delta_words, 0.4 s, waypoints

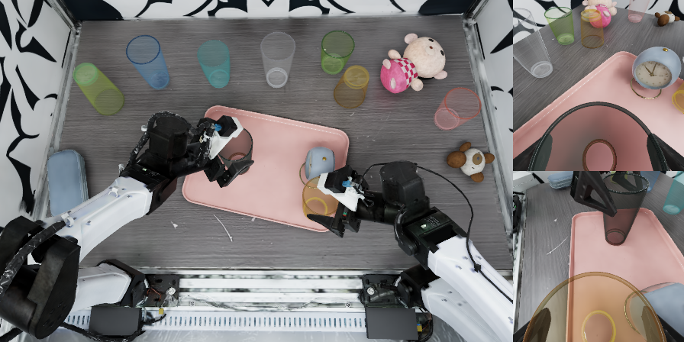R 107 751 185, -82 50 28, 32 0 95, 82. L -68 753 304, 75 51 43, 49 1 -87, 90. Camera 873, -3 95 31, 100 3 0

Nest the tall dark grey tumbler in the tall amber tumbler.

R right 1 up 1 near 4 tipnear 2 open 8 L right 2 down 1 away 1 tipaway 0 close 6
